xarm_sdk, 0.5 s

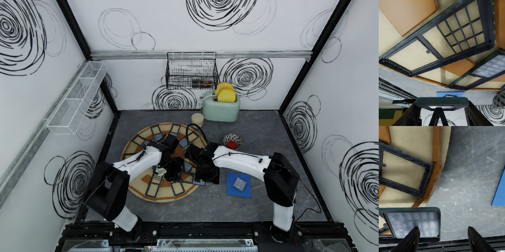R 205 -12 85, -2 -1 -100, -15 -99 2, 63. L 230 105 87, -7 -45 -89, 99 -16 0, 53. Camera -123 66 885, 64 0 -77, 0 -100 0
right.set_servo_cartesian([204.6, -12.1, 85.4, 179.1, 0.8, -8.4])
right.set_gripper_position(561)
left.set_servo_cartesian([229.8, 104.8, 87.4, 179.9, 27.2, 80.9])
left.set_gripper_position(477)

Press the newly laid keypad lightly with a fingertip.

right.set_servo_cartesian([206.7, -14.5, 88.1, 179.6, 0.3, -9.0])
right.set_gripper_position(564)
left.set_servo_cartesian([227.9, 103.6, 89.6, 179.9, 28.1, 80.7])
left.set_gripper_position(381)
